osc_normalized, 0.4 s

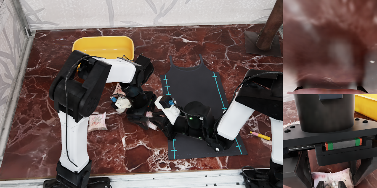R 224 55 43, 52 78 -35, 83 -56 -1, 19. L 240 74 15, -15 -34 -93, 92 -40 -1, 63. Camera -315 130 883, 61 -3 -79, -5 -100 0

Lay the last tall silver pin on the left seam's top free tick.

[0.030, 0.045, -0.020, 0.000, 0.000, 0.000, 0.59, 0.000, 0.000, 0.000, 0.000, 0.000, 0.000, 0.10]
